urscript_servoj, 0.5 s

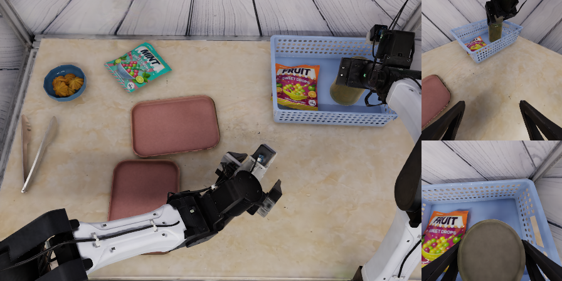R joints -7 120 92 -20 -1 0, 552 -384 113, 66 -9 -75, -13 -99 0, 85. L joints -63 101 57 11 -19 -12, 267 -101 135, 65 -56 -52, -66 -75 -1, 86. Camera 6 12 856, 42 -1 -91, 0 -100 1
servoj([-0.1282, 2.0992, 1.6006, -0.3529, -0.0141, -0.0061]) # right
rq_move(4) # right
servoj([-1.1075, 1.7597, 0.9894, 0.1842, -0.3272, -0.2139]) # left
rq_move(1) # left

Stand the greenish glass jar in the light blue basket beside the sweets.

servoj([-0.1250, 2.0507, 1.5832, -0.3928, -0.0092, -0.0077]) # right
rq_move(0) # right
rq_move(0) # left
